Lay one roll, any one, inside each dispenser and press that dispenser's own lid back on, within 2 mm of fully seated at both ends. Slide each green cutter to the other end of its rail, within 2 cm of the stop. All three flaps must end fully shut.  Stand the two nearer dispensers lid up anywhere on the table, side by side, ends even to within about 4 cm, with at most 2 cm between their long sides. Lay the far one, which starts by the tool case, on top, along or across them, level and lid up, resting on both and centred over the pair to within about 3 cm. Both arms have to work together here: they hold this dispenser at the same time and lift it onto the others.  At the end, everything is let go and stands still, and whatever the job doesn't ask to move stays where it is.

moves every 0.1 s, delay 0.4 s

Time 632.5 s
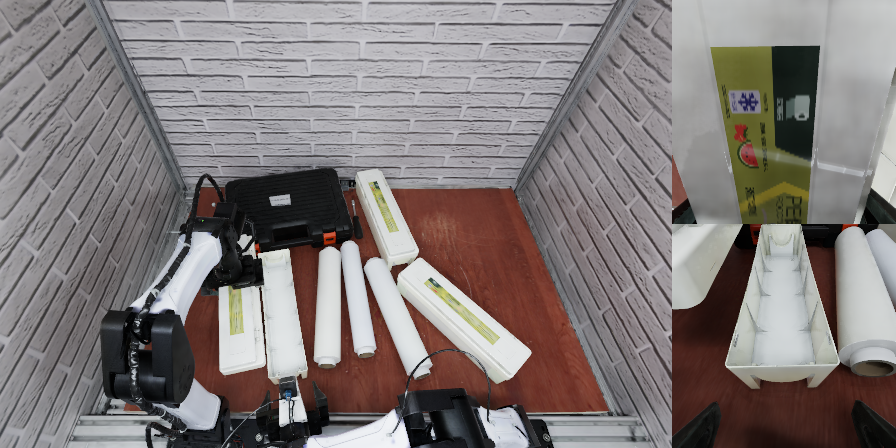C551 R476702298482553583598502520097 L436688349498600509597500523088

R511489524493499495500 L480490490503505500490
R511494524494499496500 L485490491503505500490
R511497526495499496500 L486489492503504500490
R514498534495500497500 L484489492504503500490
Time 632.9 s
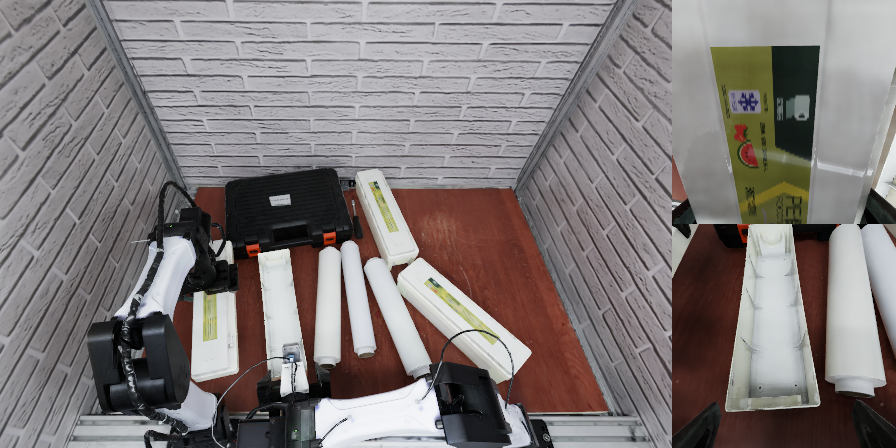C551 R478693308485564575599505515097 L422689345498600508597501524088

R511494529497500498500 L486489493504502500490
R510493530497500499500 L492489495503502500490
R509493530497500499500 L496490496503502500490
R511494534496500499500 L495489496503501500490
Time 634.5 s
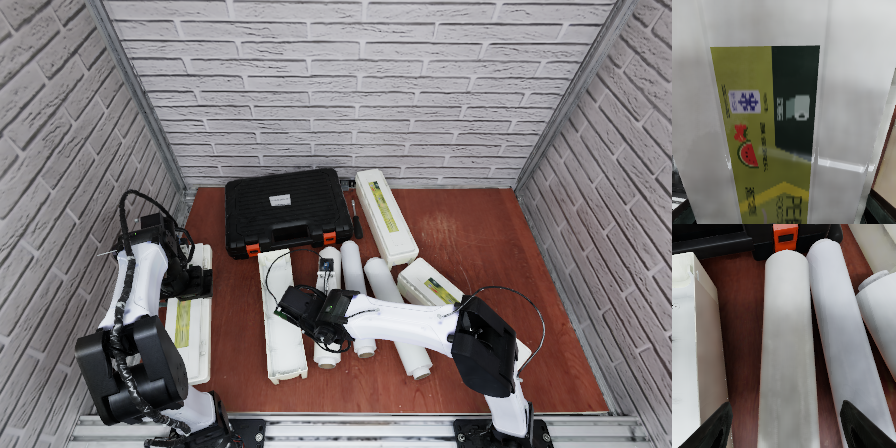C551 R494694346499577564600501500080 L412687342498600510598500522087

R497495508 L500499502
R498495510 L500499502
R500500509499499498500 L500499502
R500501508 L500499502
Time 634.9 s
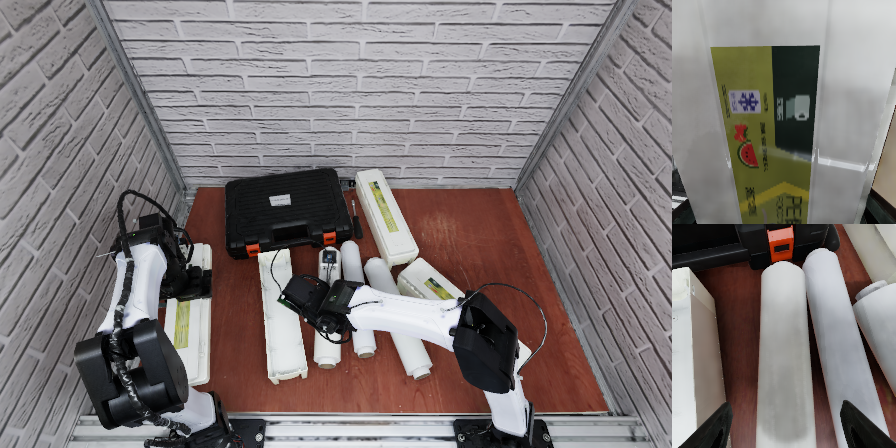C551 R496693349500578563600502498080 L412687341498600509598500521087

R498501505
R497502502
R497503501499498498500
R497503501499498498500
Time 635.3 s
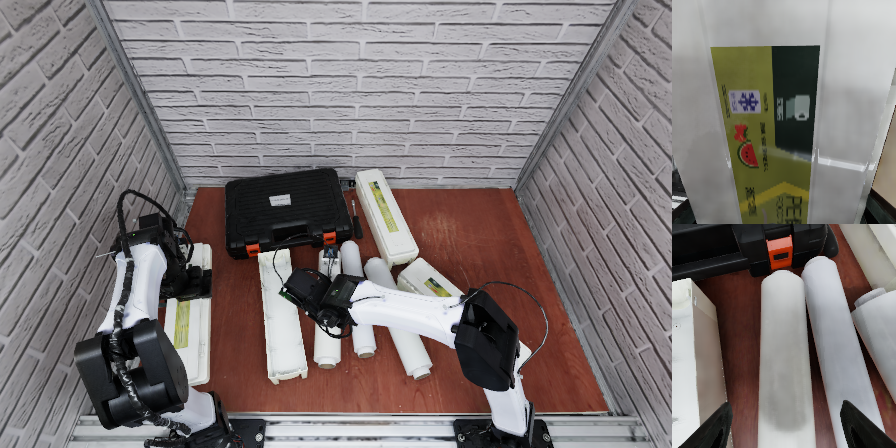C551 R496692352499578563600503497080 L412686342498600510598500521087

R497503501499498497500
R497503501500498498500
R498502500
R500500500
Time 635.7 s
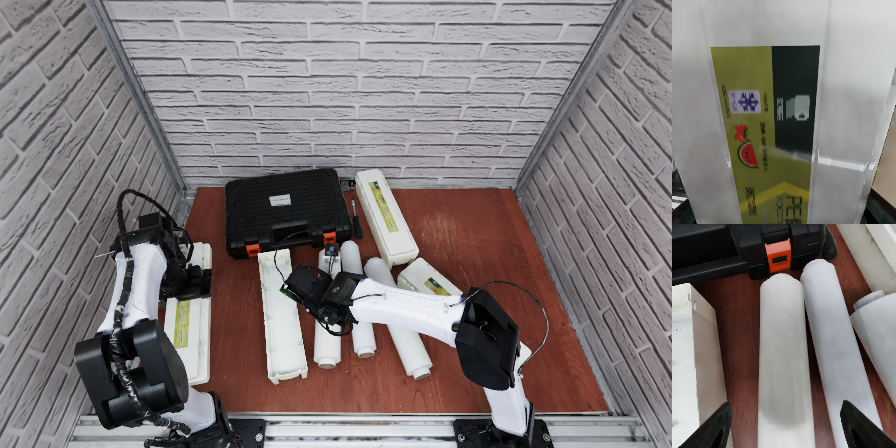C551 R496692352499578563600503497080 L412686342498600510598500521087

hold
hold
R499507501
R498513502
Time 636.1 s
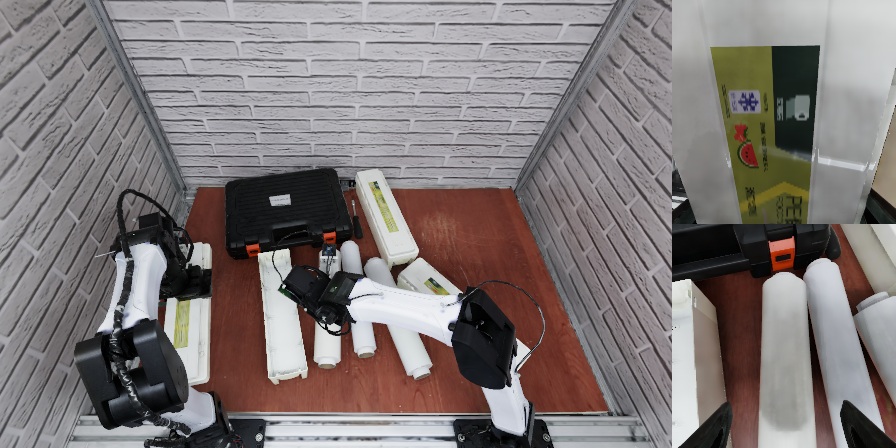C551 R495692353500578562600501499080 L412686342498599510598500521087

R498524502
R500533500
R501536499
R500533500
R498528501
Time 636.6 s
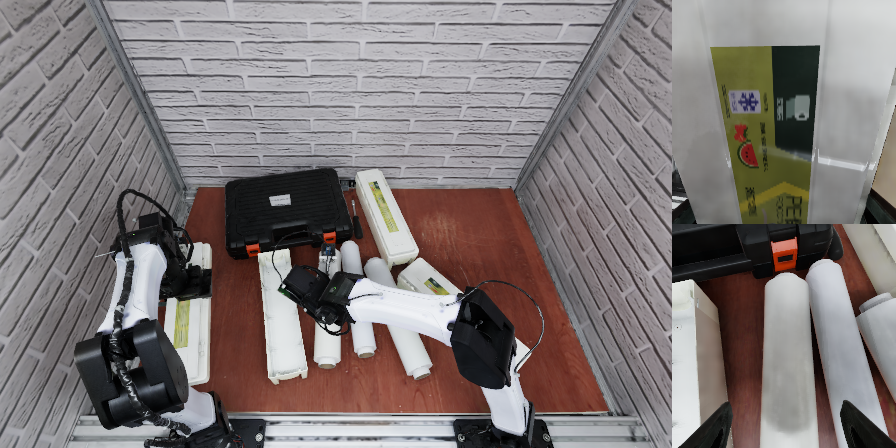C551 R494694353499578563600502499080 L412686342498599510598500521087

R498527502
R499523501
R500520500
R500513500
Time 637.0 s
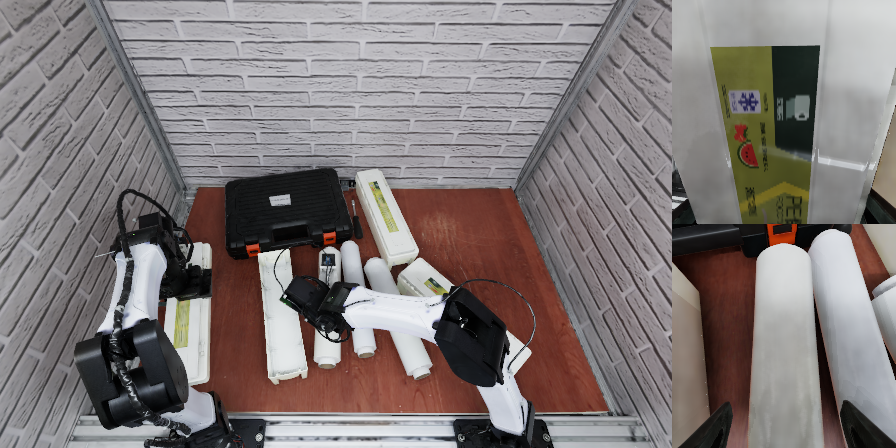C551 R495704352500578562600500499080 L412686342498599510598500521087

R500507500
R501505500
R502505499
R503506499
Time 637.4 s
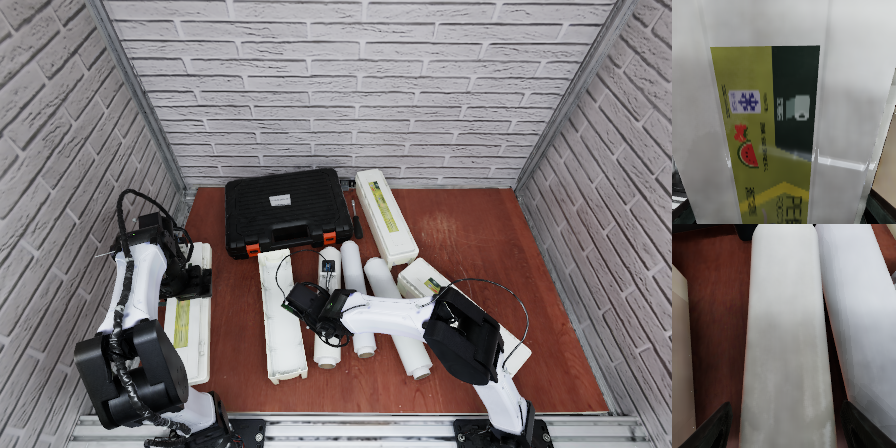C551 R495710353500578563600501499080 L412686342498599510598500521087

R503506498
R503504499499500499469
R502502499499500499469
R502492498500500499483
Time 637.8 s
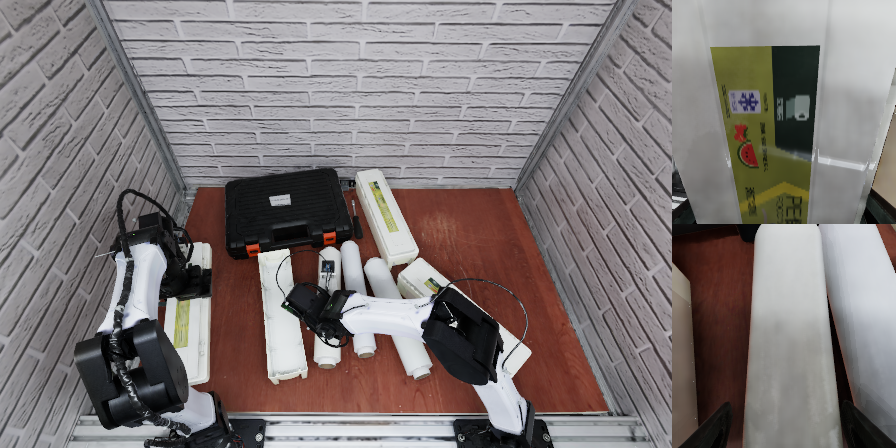C551 R494710353499578563600502499080 L412686342498599510598500521087

R502482498501500498485
R504463498503500497485
R504442499505501498485
R504421500507501499490
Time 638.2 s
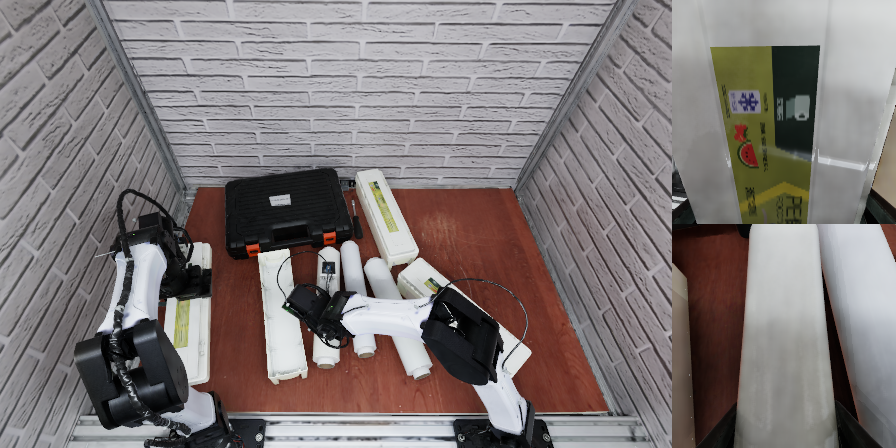C551 R495711353499578563600502500064 L412686342498599510598500521087

R500424502508501502490
R496428506511502506490
R494413509514502509490
R493420510514502509490
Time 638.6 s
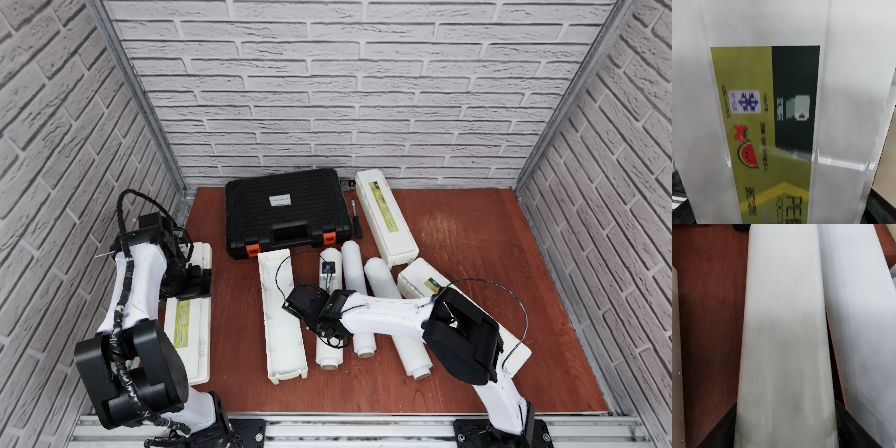C551 R497709351505580559600493501064 L412686342498599510598500521087

R491425511514502510490
R481414510516500511490
R483422510515500510490
R484428510515500510490
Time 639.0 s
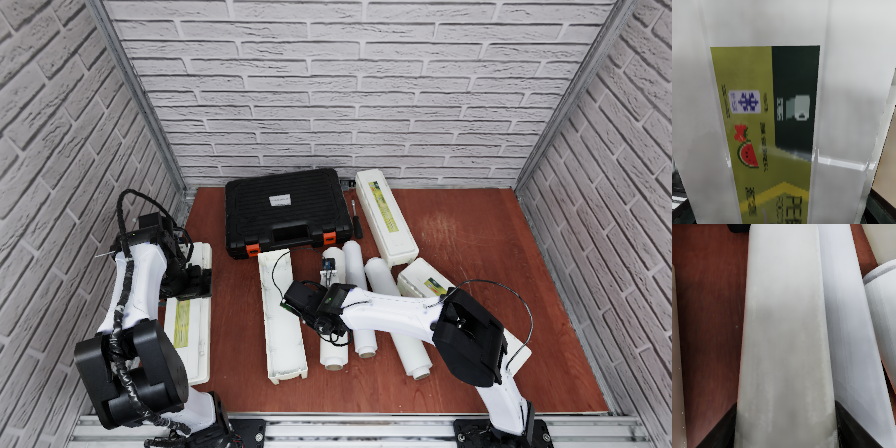C551 R498703349507581558599490502064 L412686342498599510598500521087

R481423508515499510490
R487429508514500508490
R473433507514497509490
R461446504513494509490
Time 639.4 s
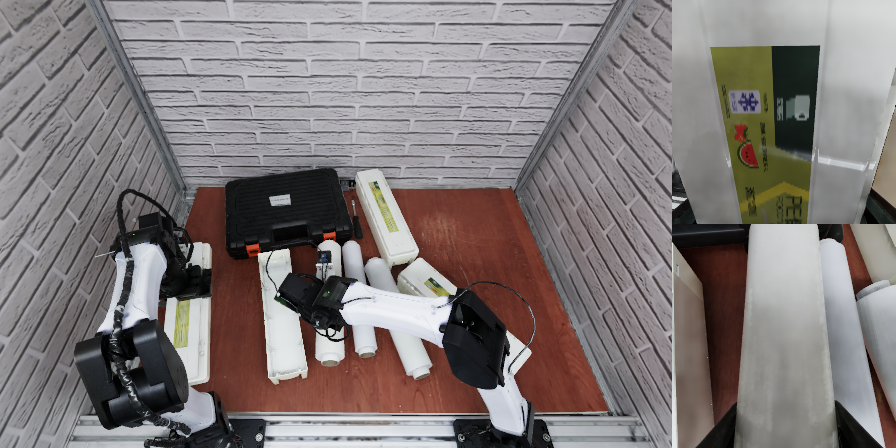C551 R494694349503580560600494504064 L412686342498599510598500521087

R454458501511492508490
R463465502510494507490
R464470501509494507490
R463469502508495508490
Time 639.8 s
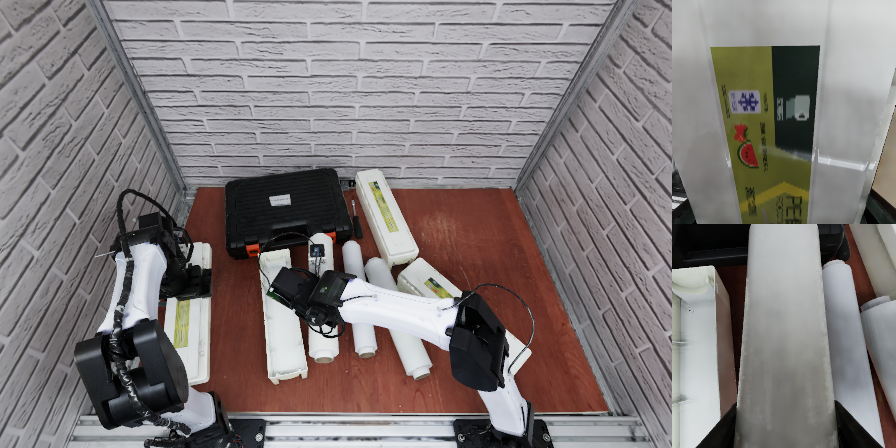C551 R489686348498579561600496508064 L412686342498599510598500521087

R458466503508495510490
R462463503508496510490
R471466502507497510490
R477468503507499509490
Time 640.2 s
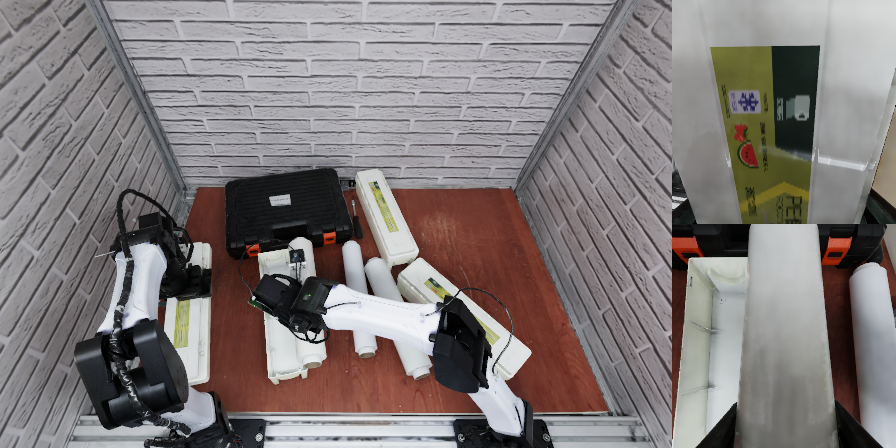C551 R479690346495580560598494516064 L412686342498599510598500521087

R481469505507501509490
R480469506507501510490
R481467505507501510490
R483466505507501510490
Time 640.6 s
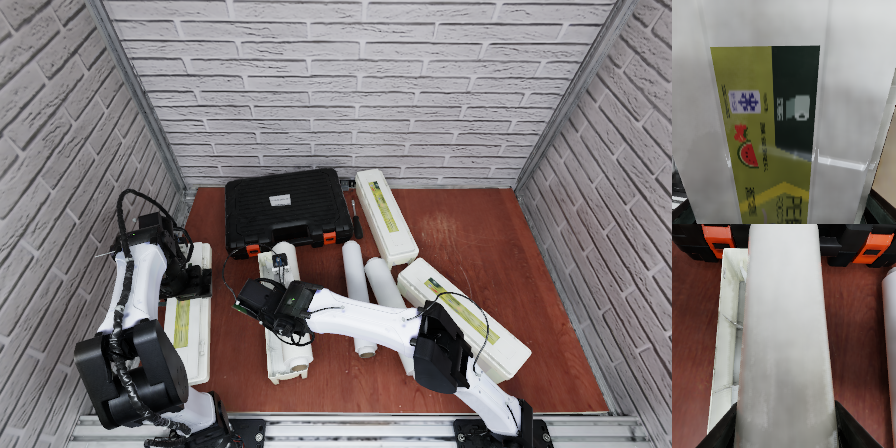C551 R472693345492581559598495521064 L412686342498599510598500521087

R483466506507501510490
R483466506507502510490
R483465506508502511490
R484463506508502511490
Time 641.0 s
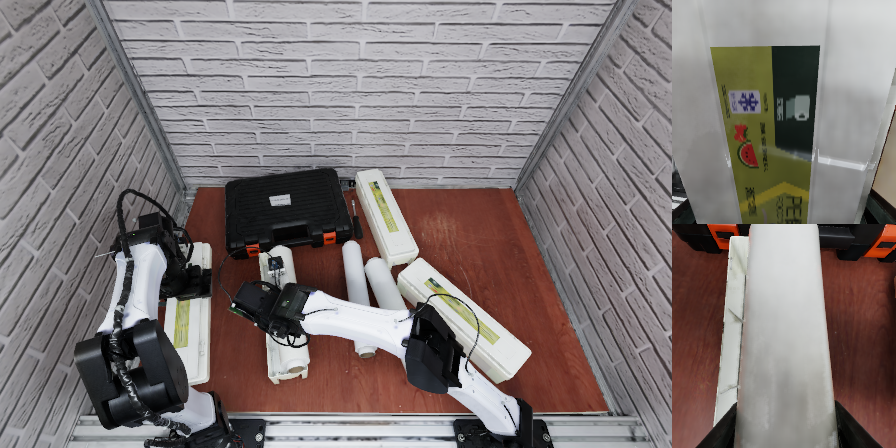C551 R469696345492581557597494522064 L412686342498599510598500521087

R485460506508502511490
R486459507508502511490
R486459507509502511490
R486459507509502511490
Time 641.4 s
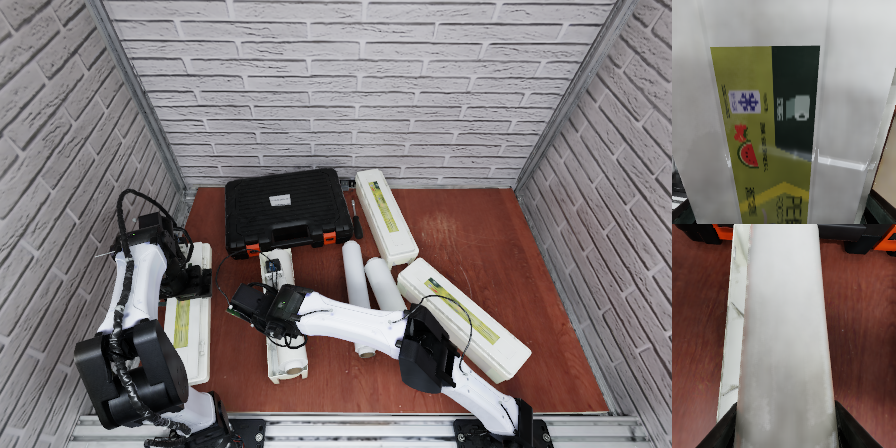C551 R468698344492582556597493523064 L412686342498599510598500521087

R487458507509502511490
R488460507509503511490
R492466507508503509490
R496473507506503507490
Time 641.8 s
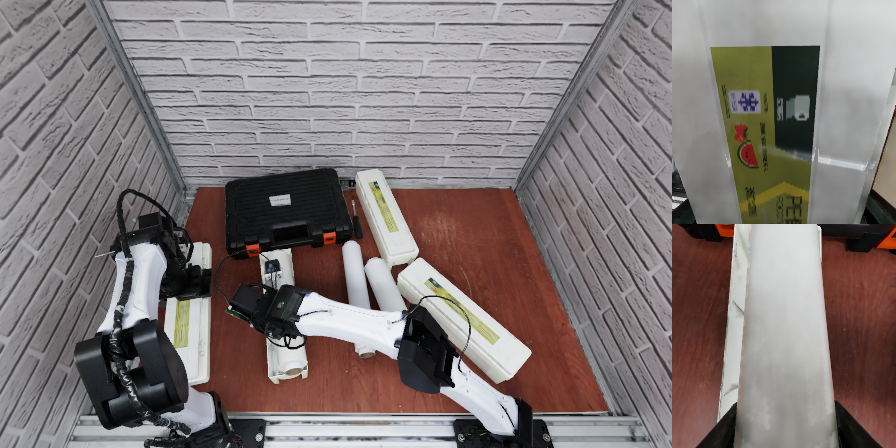C551 R468698344492582556597494523064 L412686342498599510598500521087

R500478507505502505490
R500480505503501504490
R500483504503501503490
R501489503
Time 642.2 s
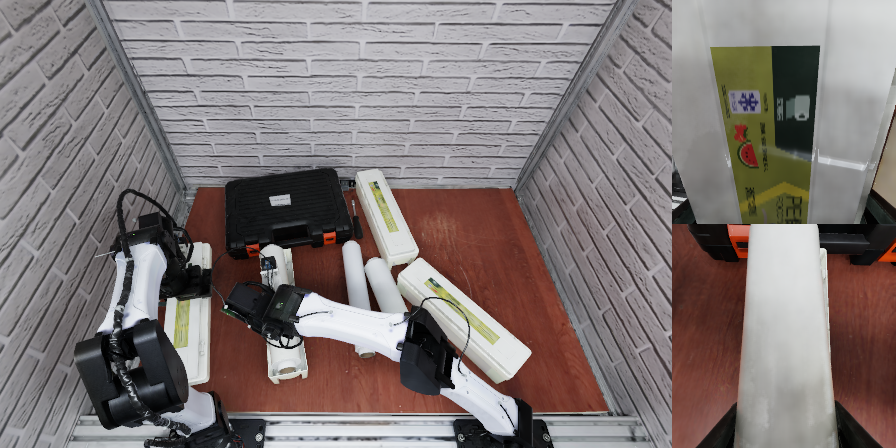C551 R465694345488579560598499522064 L412686342498599510598500521087

R500495502
hold
R500503500
R500504500
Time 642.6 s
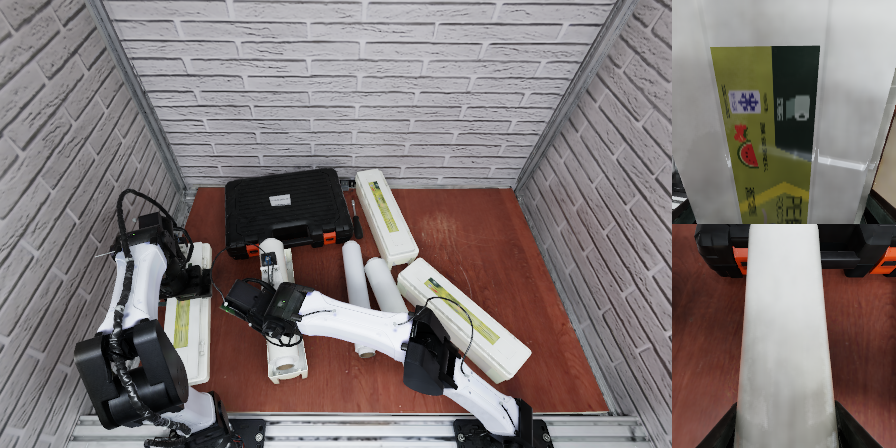C551 R464689346486577563598501521064 L412686342498599510598500521087

R501504500
R500504500
R500504499
R500504499
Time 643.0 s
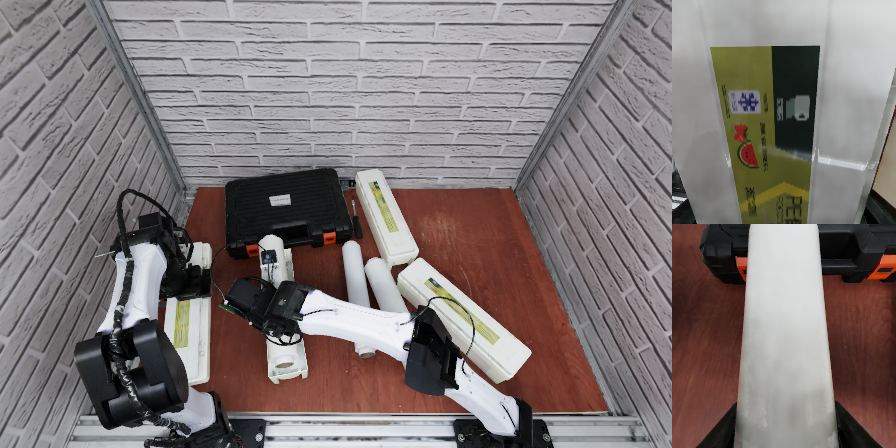C551 R464688346486576563598501521064 L412686342498599510598500521087

R500504499
R500504499
R500504499
R500510501498500500490
R501517503
R501523502498501501490
R502527501
R502523499497500500490
R500515499
R497509499498500502490
R499511498497500502490
R501514497497500500490
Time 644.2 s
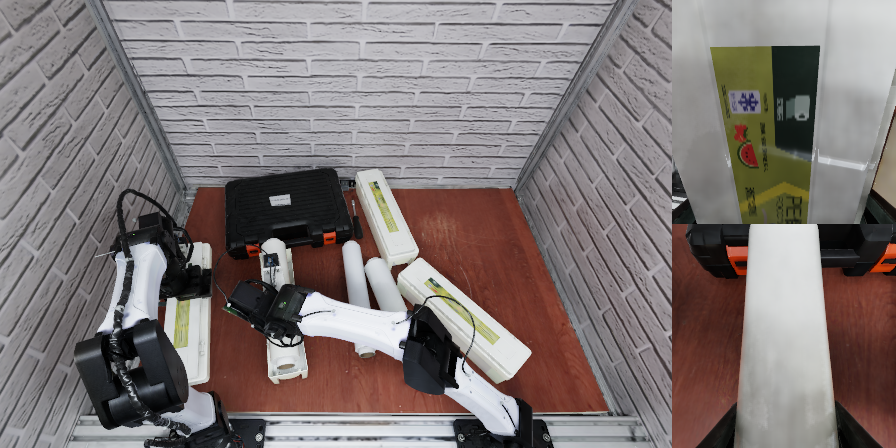C551 R466694347488577563598500519064 L412686342498599510598500521087

R502517497497500500490
R503517496497499499490
R502515496497499499490
R501510497497499500490
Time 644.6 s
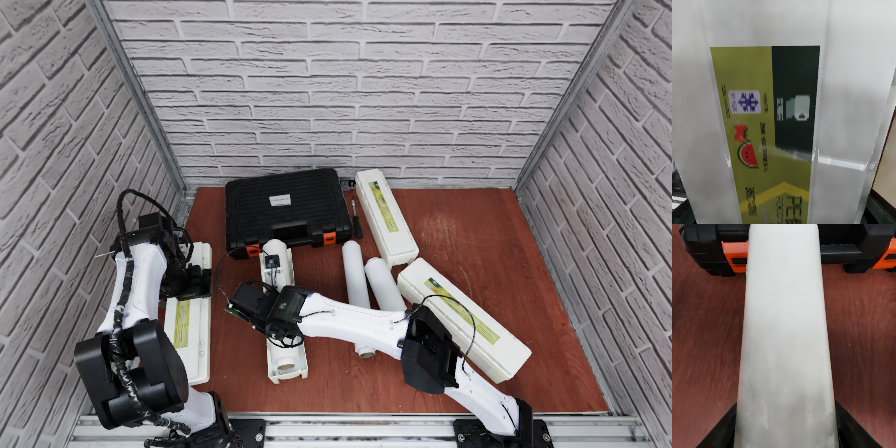C551 R465695347487576563598501519064 L412686342498599510598500521087

R500507497497499501490
R500507497497499500490
R500507496497499500490
R501506496
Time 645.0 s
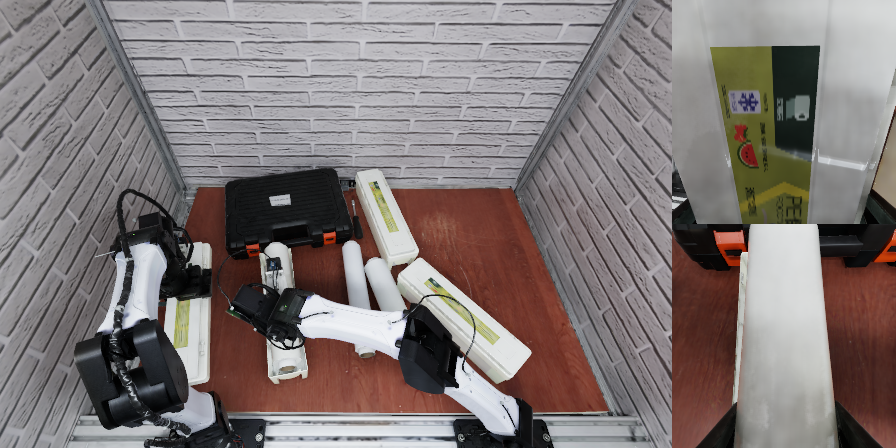C551 R466697347488577563598500519064 L412686342498599510598500521087

R501506497
R501503498
hold
R500498500
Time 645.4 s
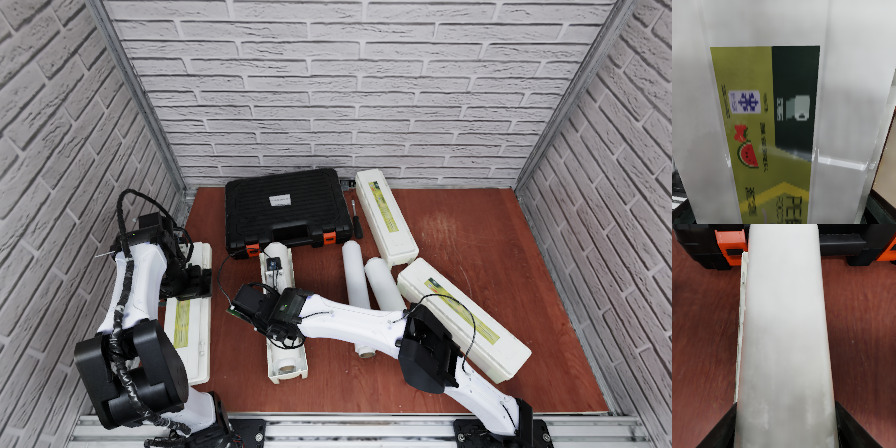C551 R466698347487578562598501519064 L412686342498599510598500521087

R500498500
R500498500
R500498500
R500498500
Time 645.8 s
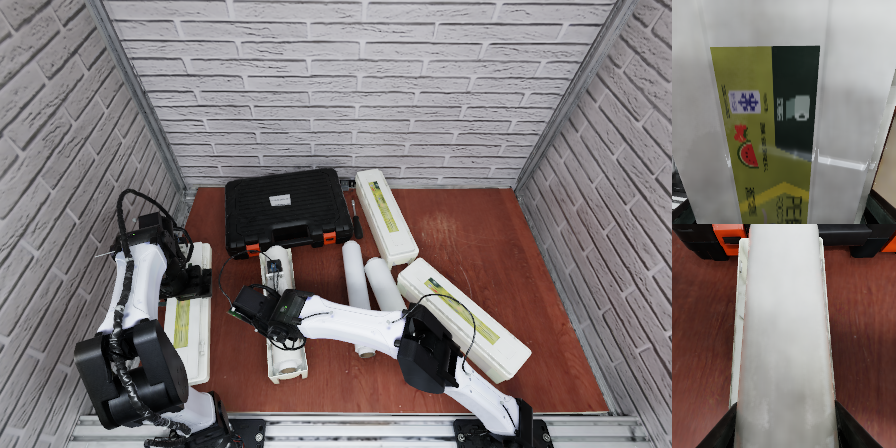C551 R466700346487579560598501519064 L412686342498599510598500521087

R500498500
R500498501
hold
R500498501
R500497501
R499497501
R499500501
R498504501
R498508501
R498511501
R499512500
R500514500
R501515500
R500514500
R500515498
R499515497
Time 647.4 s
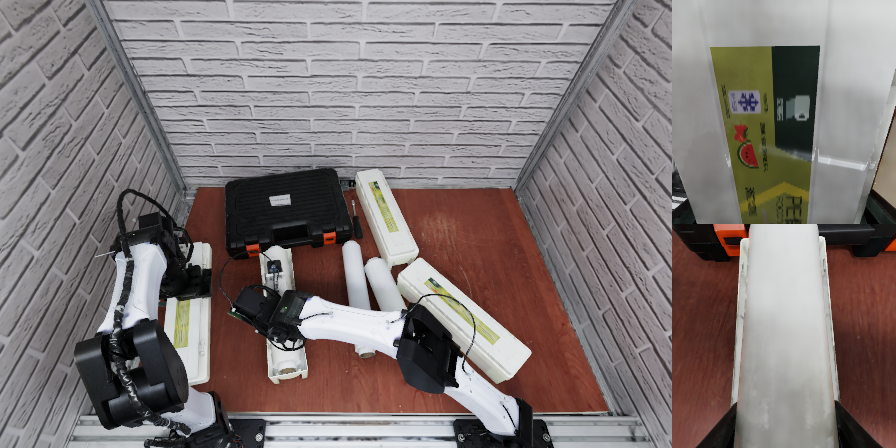C551 R465701346486578561598502519064 L412686342498599510598500521087

R500514498
R501512499
R502511499
R502511499
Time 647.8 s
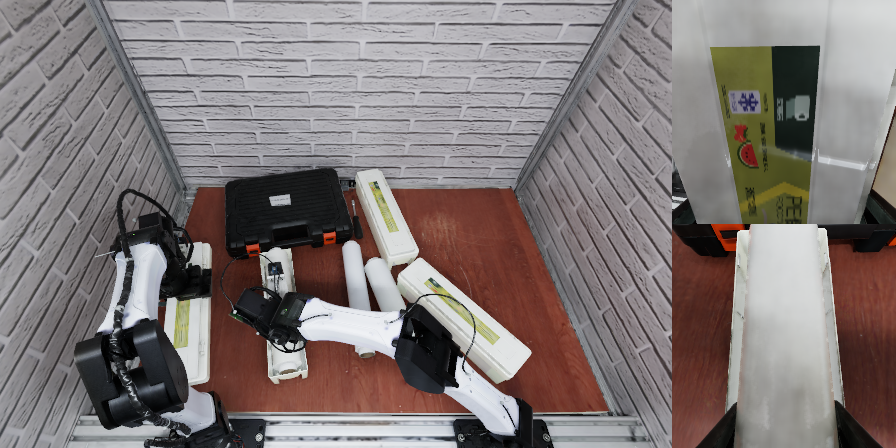C551 R465703346486578561598502519064 L412686342498599510598500521087

R502511499
R502510499
R502510499
R502509499
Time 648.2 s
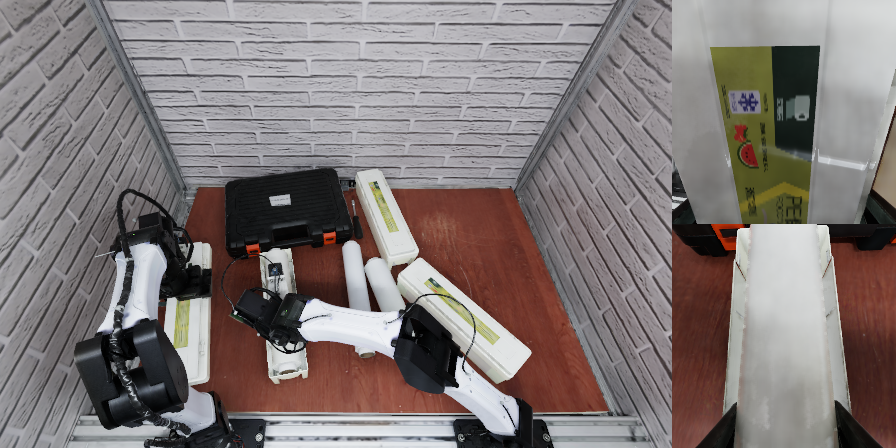C551 R465703347486578561598503519064 L412686342498599510598500521087

R502509499
R502509499
R502509499
R502508499
R502507499
R502507499
R502507499
R502507499
R502507499
R501506499
R501506499
R501505499
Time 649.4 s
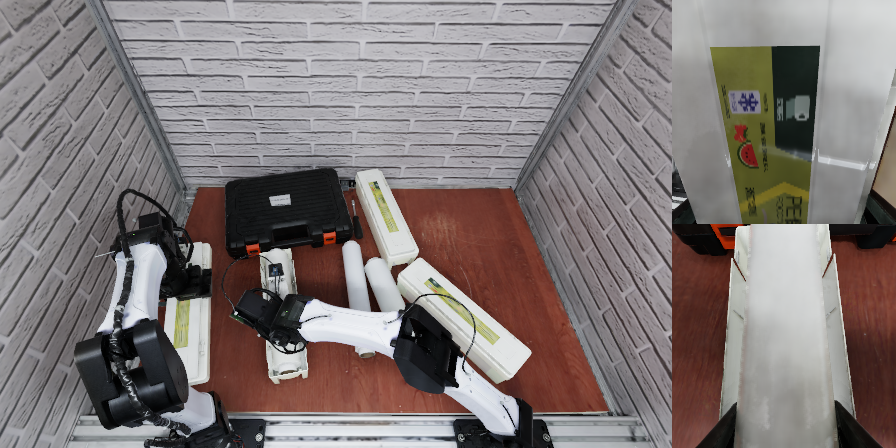C551 R465704346486578561598503519064 L412686342498599510598500521087

R501504499
R500503499
R500503499
R500503499
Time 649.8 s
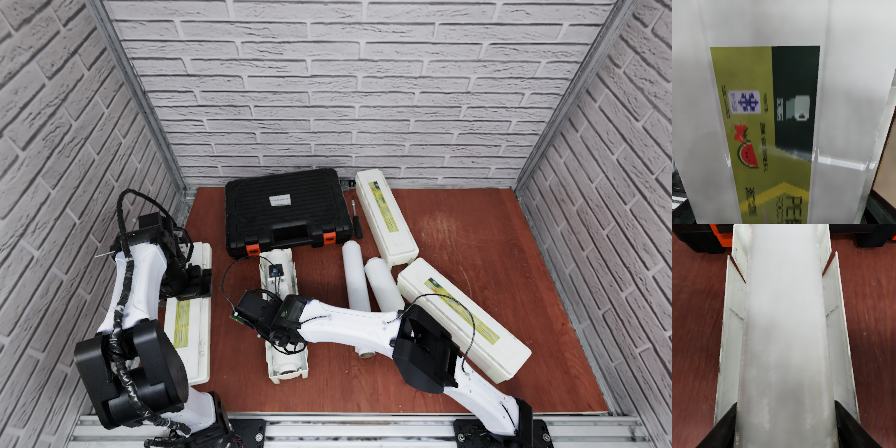C551 R466705347487578561598502519064 L412686342498599510598500521087

hold
hold
hold
R501501499499499499514
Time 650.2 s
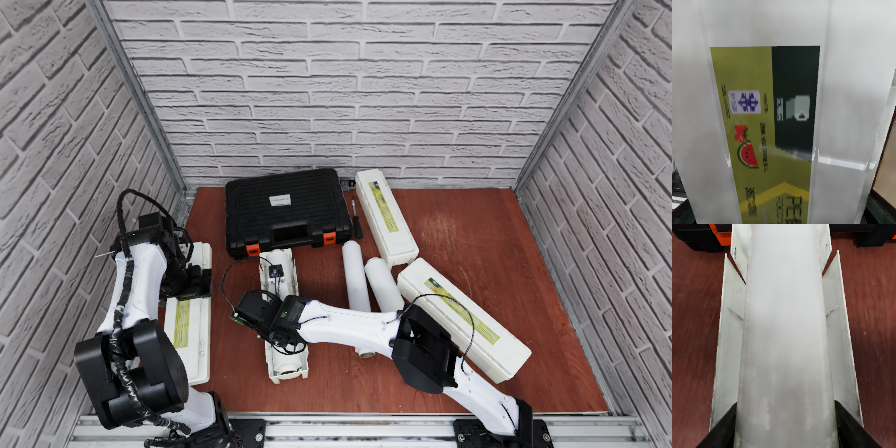C551 R466705347487578561598502519064 L412686342498599510598500521087

R501502499
R504494498499499498500
R507490494496498496492 L499500500500499500490
R506477494495498496492 L506500501
R505466493495497497495 L513501503500498501490
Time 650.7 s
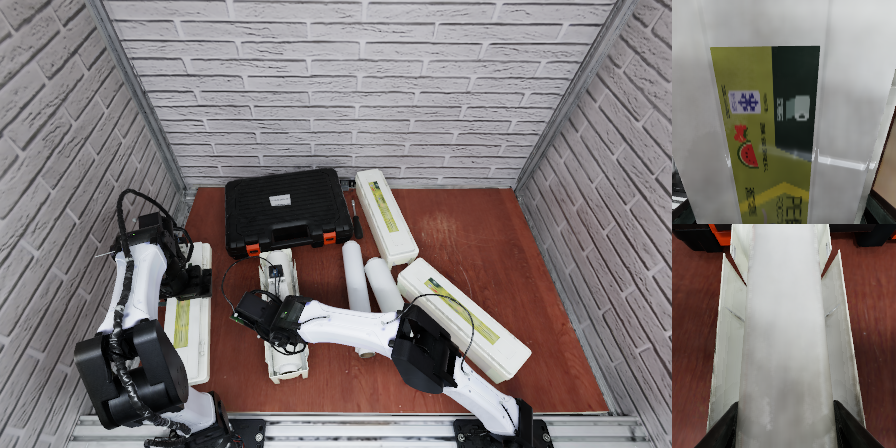C551 R465704347487577563598502518075 L412686342498599510598500521087

R504460493495496497500 L518501503
R517466493494493497500 L528503505
R528471492494490496500 L534504505500497501490
R535475493493488496500 L538505504500496501490
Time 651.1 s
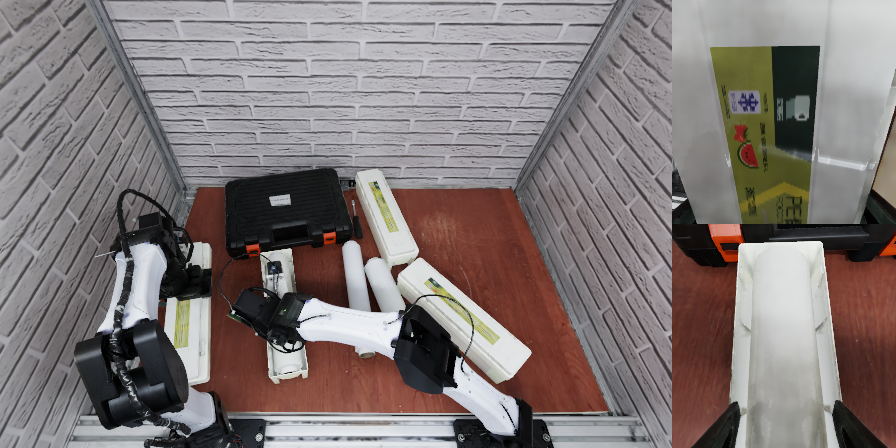C551 R465697348487576564598502518069 L413686342498599510598500522087

R537477494493486500500 L539506503499495501490
R538481496493485502500 L537507502499495501490
R541490493493483501500 L538508503499495501490
R522493493494486502500 L524507502499495502490
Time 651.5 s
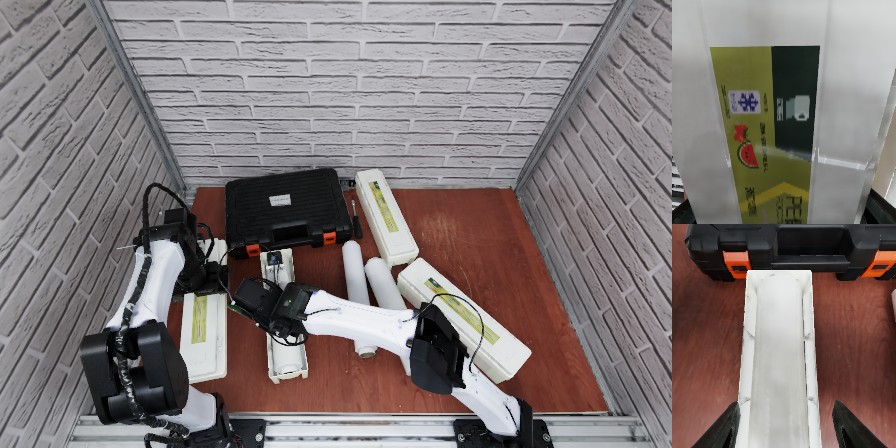C551 R471689346488577563597498522068 L425686345499599511598499519087

R520495491494485503500 L519506502499495502490
R524497490494484502500 L516504503500496502490
R537500487492483500500 L520503505500498502490
R528494491493485502500 L517502505
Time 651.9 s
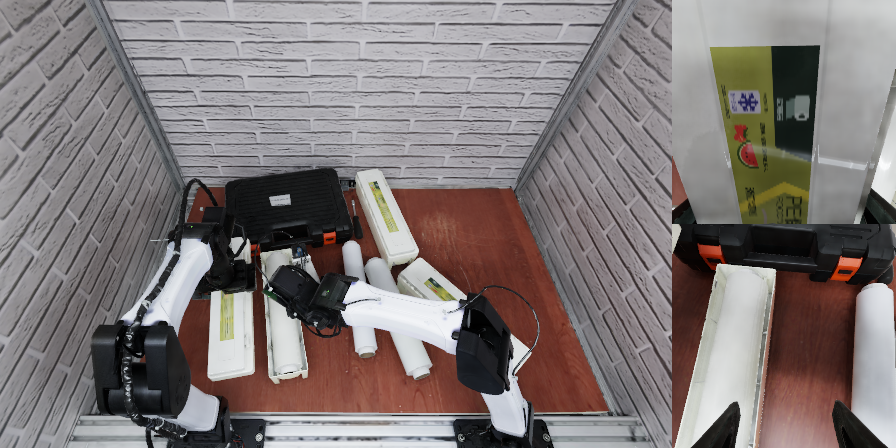C551 R486684348484579559595496530068 L439688347499600510598499518087

R526492492494485503529 L512500505
R528495489494484503529 L507499504
R536500485493482501516 L506499505501499502490
R526498487493485501500 L505499504
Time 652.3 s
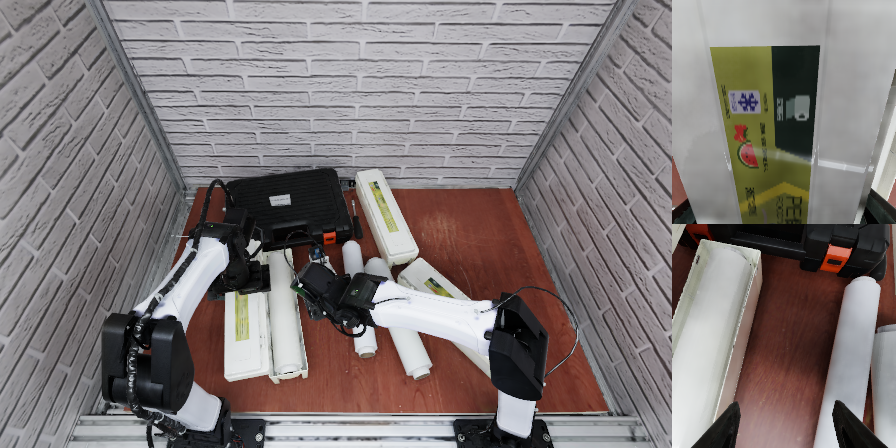C551 R497685347481581555592495539068 L446690347499600508598500519087

R525497489494485502500 L502499504
R528500487494484502500 L499498502
R538505483492483501500 L498498502
R528501486493486502500 L498498502
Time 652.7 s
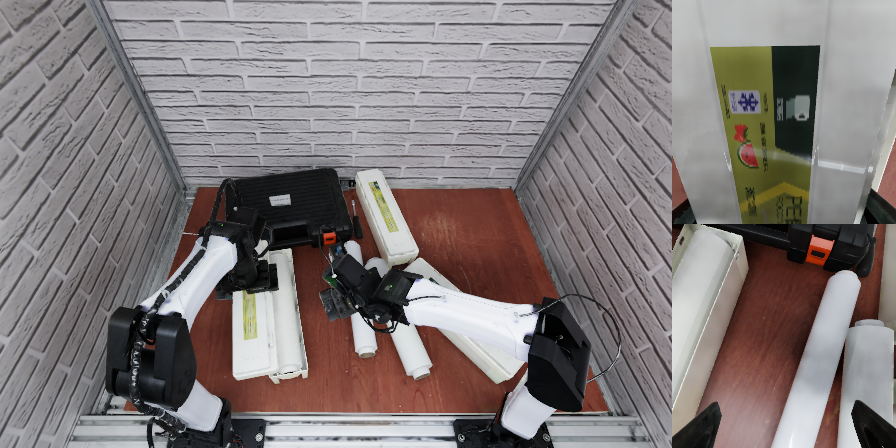C551 R509683347477583552588495546096 L448690348499600508598500519087

R525499486494486503500 L498498502
R527503483494485502500 L499499501
R536507481493485501500
R527504483494487502500
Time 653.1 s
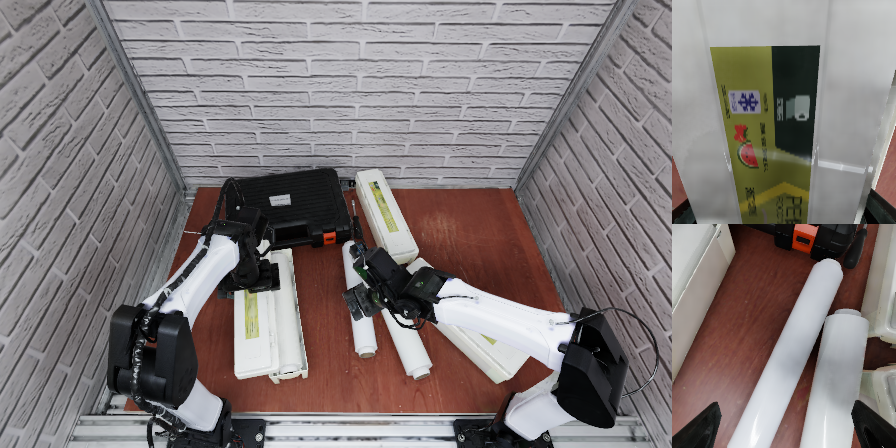C551 R521683348475584548585495552096 L448690348499600508598500520087

R525504482494487503500
R528506480493487503500
R536508480493487503500
R525506481493489503500
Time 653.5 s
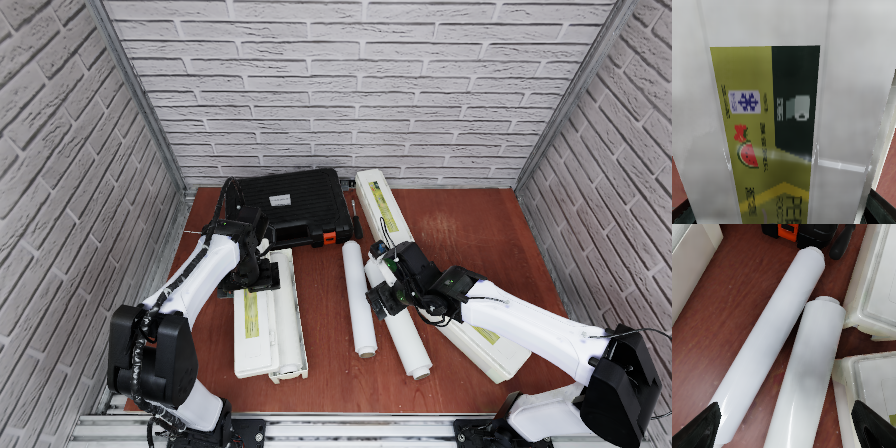C551 R532682348473585546582495557096 L448689348497600509598501520087

R522506479494488503500
R523509479494488504500
R534511479494489504500
R523508480494490504500
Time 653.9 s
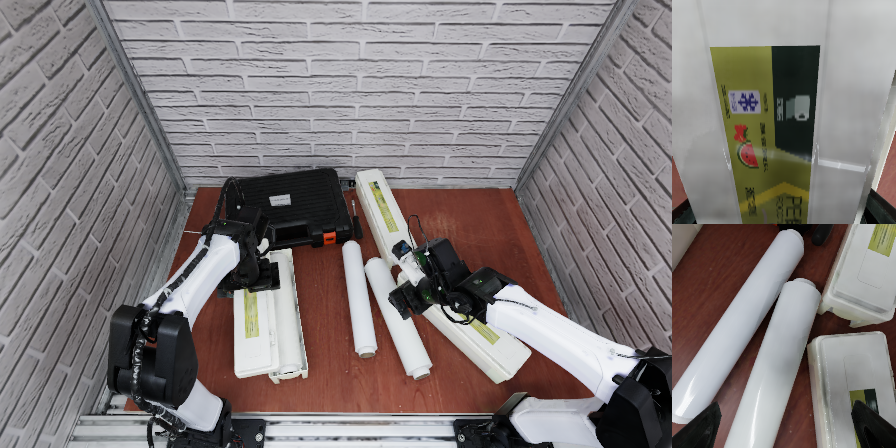C551 R545683348473585545581495559096 L448689348497600509598501520087

R518506480495489505500
R519507480495489506500
R527509480495491506500
R518507480495491506500
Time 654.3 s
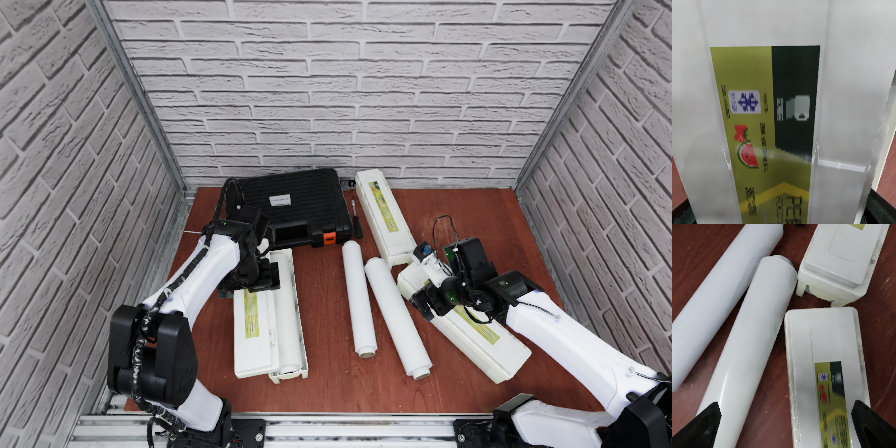C551 R557684347474586544580494560096 L448689348497600509598501520087

R508506480496489506500
R503506481496490507500
R504506482496491508500
R503505483496492508500
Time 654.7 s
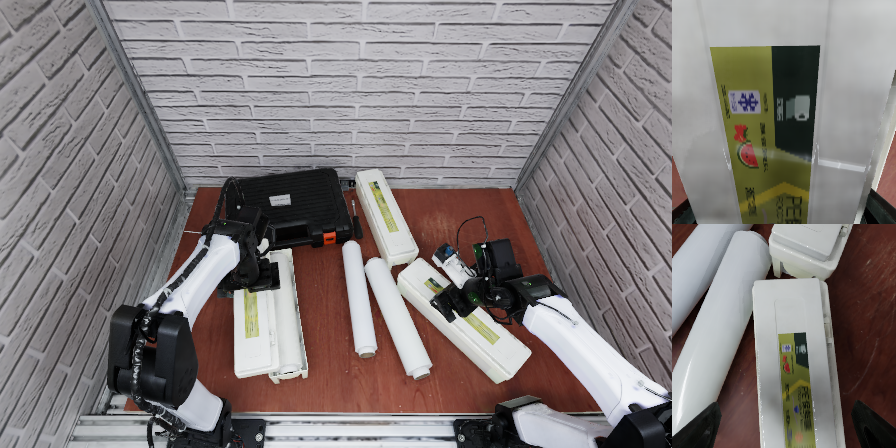C551 R569685346475587543580494559096 L448689348497600509598501520087

R498504484497492508500
R493503484497492508500
R493503485497493508500
R494503485497494508500
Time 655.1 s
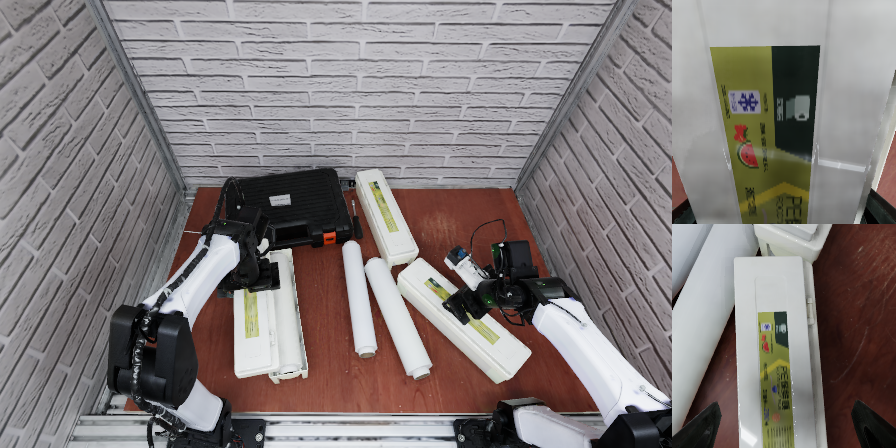C551 R575686346475587542579494561096 L448689348497600509598501520087

R495503486497495508500
R494503486497495509500
R491503486497495509500
R488503486497494509500
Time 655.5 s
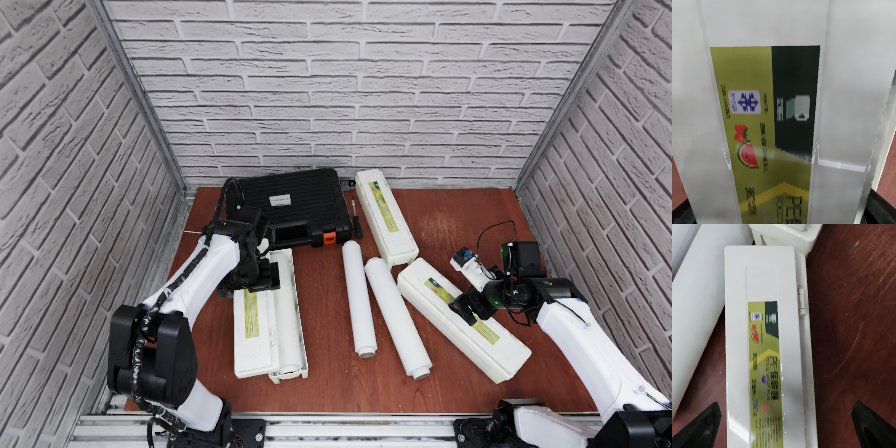C551 R577686345475587541579493562096 L448689348497600509598501520087

R486503486497494509500
R486503486497494509500
R486503486497495509500
R486503486497495509500
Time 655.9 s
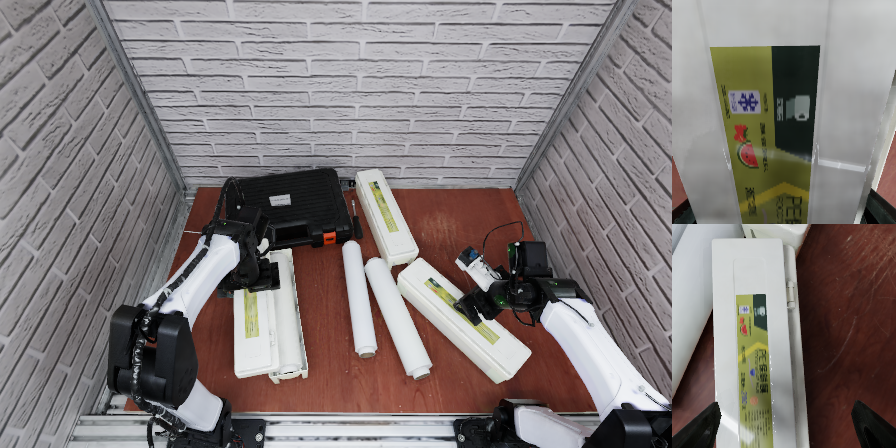C551 R580686345475587542579493561096 L448689348497600509598501520087

R487501488497495508500
R489498493498496507500
R491498496499497505500
R493498498500498504500
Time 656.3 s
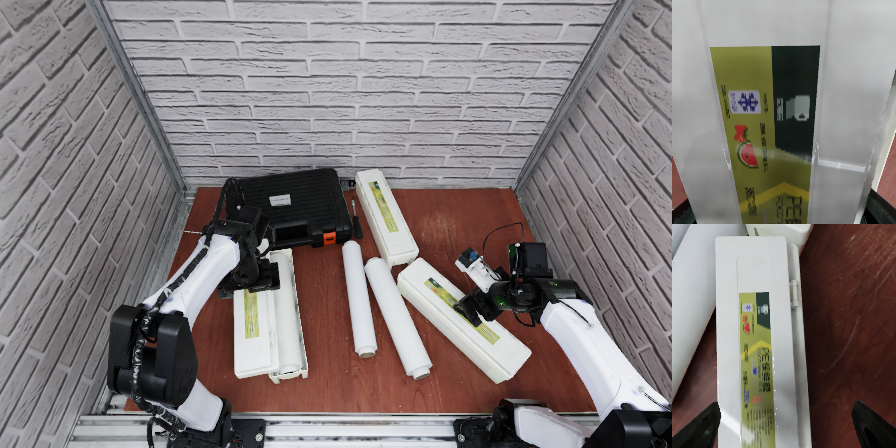C551 R579687344473588540578495562096 L448689348497600509598501520087

R496498500
R498499500
hold
hold
